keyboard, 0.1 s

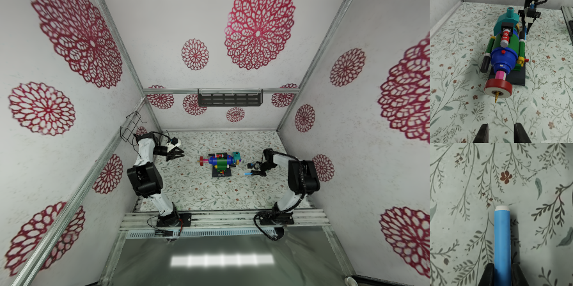R 279 852 430, -52 85 2, -1 -3 100, 14. L -206 637 454, 85 49 17, 19 1 -98, 23. Camera 878, 0 76 65, 100 0 0

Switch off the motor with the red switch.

R> x14 L> x1
